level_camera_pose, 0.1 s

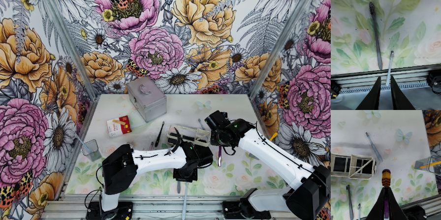R 260 695 406, 19 88 44, 97 -12 -19, 8. L 85 794 258, 2 100 -2, 99 -2 -11, 20. Camera 883, 0 76 65, 100 0 0
R565674351519588544597488481008 L521698314502600498599498489020

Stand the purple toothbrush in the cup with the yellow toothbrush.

R574669354522580555596490476000 L524698310496599486599502485022
